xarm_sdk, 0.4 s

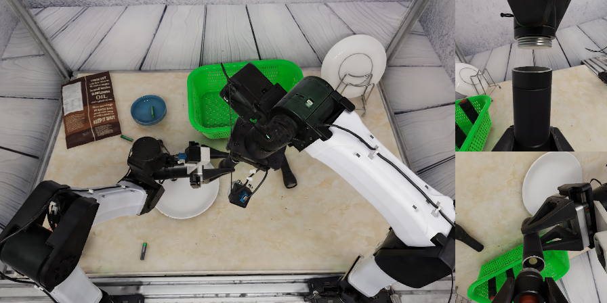R 258 -57 276, 26 26 -93, 33 88 34, 26. L 286 -27 191, -2 -100 0, -97 2 -26, 27. Camera -24 -5 800, 49 -3 -87, -8 -100 -1
right.set_servo_cartesian([258.4, -56.5, 276.5, 160.1, 8.3, 156.2])
right.set_gripper_position(254)
left.set_servo_cartesian([285.9, -26.7, 191.0, -88.9, -75.2, 177.6])
left.set_gripper_position(264)

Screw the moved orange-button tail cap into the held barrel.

right.set_servo_cartesian([260.9, -55.0, 278.3, 159.1, 9.0, 155.9])
right.set_gripper_position(0)
left.set_servo_cartesian([285.4, -26.6, 193.5, -88.3, -74.9, 177.0])
left.set_gripper_position(0)
